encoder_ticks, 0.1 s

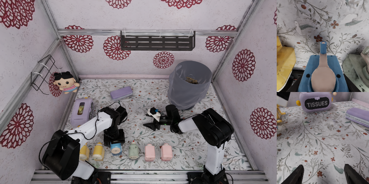R joints 29 113 43 40 -43 -19, 325 8 58, 23 91 -36, 97 -25 -2, 71. L joints -31 84 56 -72 9 -40, 156 185 83, -21 -4 -98, 16 -99 0, 57. Camera -131 59 879, 65 0 -76, 0 -100 0
2375,3337,2542,2507,1557,1831,71,1698,3008,2688,1228,2146,1598,57

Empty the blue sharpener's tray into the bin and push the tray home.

2375,3337,2542,2507,1557,1831,72,1653,2953,2651,1231,2123,1610,47
